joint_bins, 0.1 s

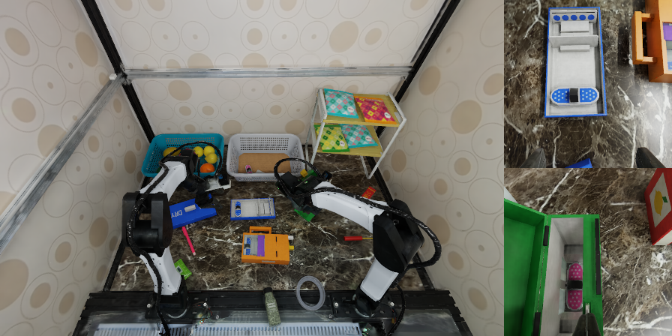R joints 40 101 75 -57 45 81, 337 -184 136, 50 -50 -71, -70 -71 1, 1. L joints -2 105 81 -65 40 88, 340 186 129, -1 -64 -77, -100 -1 2, 65. Camera -122 65 875, 64 0 -77, 0 -100 0

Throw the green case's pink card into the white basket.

128 127 140 115 127 128 0 128 128 128 128 128 128 180
